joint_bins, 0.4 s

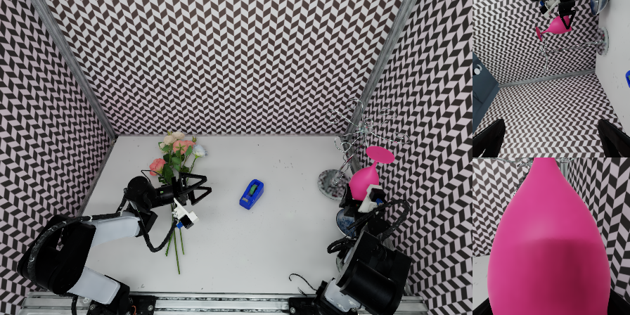R joints -38 81 10 77 -28 4, 316 -450 181, 98 -18 7, -18 -98 -1, 78. L joints -20 87 32 64 56 96, 294 51 236, 24 -97 9, 24 -3 -97, 93. Camera -127 -64 869, 64 2 -77, 1 -100 -2

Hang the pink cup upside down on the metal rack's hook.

128 128 128 128 127 128 197 128 128 128 128 128 128 255
